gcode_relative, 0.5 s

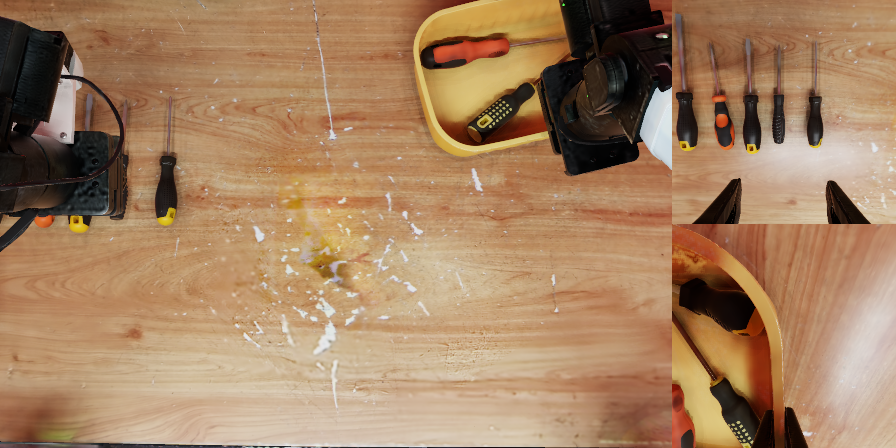R 381 -237 62, 14 -7 -99, -96 -24 -12, 5. L 308 241 137, 21 0 -98, 0 -100 0, 59. Camera 159 4 757, 17 0 -99, 1 -100 0

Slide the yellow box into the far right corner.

T1 G91 G1 X33.0 Y-51.7 Z0.1 A0.1 B0.1 C-5.7 S0.0
T2 G91 G1 X0.0 Y0.0 Z0.0 A0.0 B0.0 C0.0 S59.7
